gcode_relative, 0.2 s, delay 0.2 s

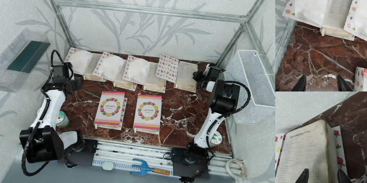R 538 -387 64, 81 15 -57, -18 -86 -48, 44. L 300 370 183, 64 14 -76, 22 -98 0, 45. Camera -183 -19 918, 54 3 -84, 9 -100 2

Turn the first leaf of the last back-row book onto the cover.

T1 G91 G1 X0.2 Y1.1 Z18.8 A0.2 B0.8 C0.3 S44.2
T2 G91 G1 X0.0 Y0.0 Z0.0 A0.0 B0.0 C0.0 S44.4
